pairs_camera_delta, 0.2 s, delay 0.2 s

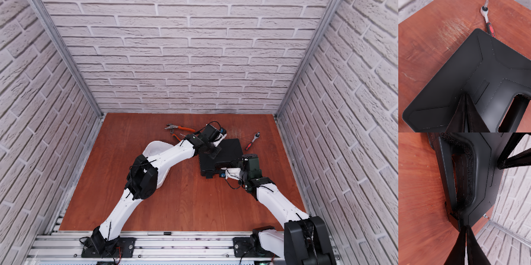R 200 172 909, -5 -9 99, -3 -100 -9, 0. L 87 91 979, 42 18 89, 69 57 -44, 0. Camera 901, 2 -62 -79

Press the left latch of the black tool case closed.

R: position x=-53 y=+66 z=-1 rotation rx=-3.3 ry=-0.2 rz=-1.6 | L: position x=-13 y=+25 z=+12 rotation rx=-1.5 ry=-1.3 rz=+1.0
